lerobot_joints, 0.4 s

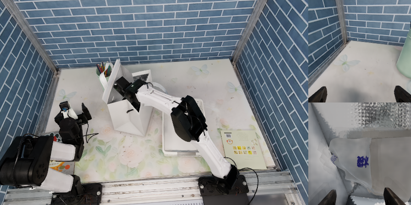R joints 47 138 122 -59 -7 73, 350 93 60, 8 27 -96, -44 -86 -28, 64. L joints -3 88 12 67 -21 -3, 358 348 132, 94 31 -16, 31 -95 -1, 92. Camera -113 -20 860, 55 -2 -83, -6 -100 -1
{"right_j1.pos": 46.7, "right_j2.pos": 138.4, "right_j3.pos": 121.7, "right_j4.pos": -59.0, "right_j5.pos": -7.4, "right_j6.pos": 73.3, "right_grip.pos": 69, "left_j1.pos": -2.8, "left_j2.pos": 88.4, "left_j3.pos": 11.6, "left_j4.pos": 67.4, "left_j5.pos": -21.0, "left_j6.pos": -2.5, "left_grip.pos": 100}

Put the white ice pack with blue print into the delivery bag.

{"right_j1.pos": 46.6, "right_j2.pos": 137.3, "right_j3.pos": 132.0, "right_j4.pos": -69.8, "right_j5.pos": -5.9, "right_j6.pos": 78.4, "right_grip.pos": 45, "left_j1.pos": -2.8, "left_j2.pos": 88.4, "left_j3.pos": 11.6, "left_j4.pos": 67.4, "left_j5.pos": -21.0, "left_j6.pos": -2.5, "left_grip.pos": 100}
